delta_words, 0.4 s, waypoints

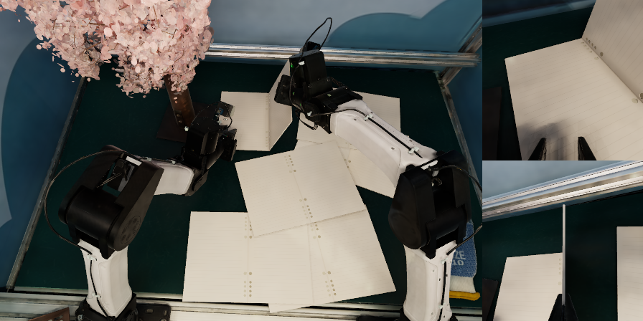R 129 644 549, -15 64 76, 96 29 -5, 2. L -29 741 477, 38 48 79, 90 1 -43, 27. Camera 781, 1 89 46, 100 -1 0

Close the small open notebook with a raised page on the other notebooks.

R right 3 up 3 away 7 tipaway 2 cw 1 tipleft 1 close 2 L up 13 tipaway 2 tipright 2 close 1
